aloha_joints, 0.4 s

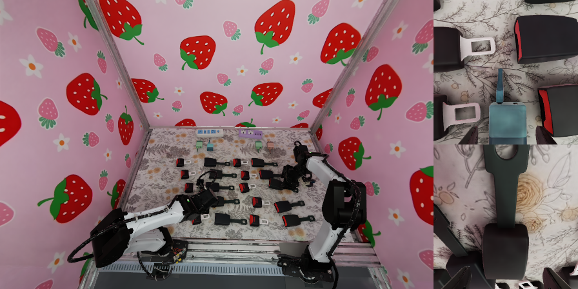R joints 4 111 81 -58 -16 101, 360 -232 60, 2 28 -96, -99 12 1, 65. L joints -49 67 32 -35 -25 -47, 202 178 56, 53 3 -85, 5 -100 -1, 52. Camera -108 49 903, 62 9 -78, 13 -99 -1
[-0.860, 1.167, 0.562, -0.605, -0.432, -0.817, 0.55, 0.077, 1.929, 1.411, -1.012, -0.281, 1.769, 0.68]

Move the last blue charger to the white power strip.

[-0.873, 1.241, 0.510, -0.493, -0.439, -0.839, 0.54, 0.077, 1.929, 1.411, -1.015, -0.281, 1.769, 0.69]
